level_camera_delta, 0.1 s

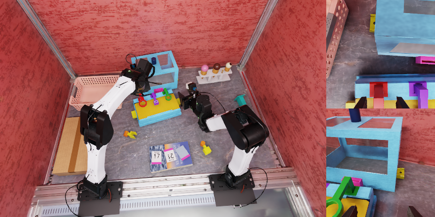R 97 756 570, -43 18 89, 90 1 43, 50. L -145 738 583, -14 86 48, 95 -2 30, 29. Camera 887, -2 85 53, 100 2 0

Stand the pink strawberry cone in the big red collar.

R557518559490529498507 L499505497498500501501
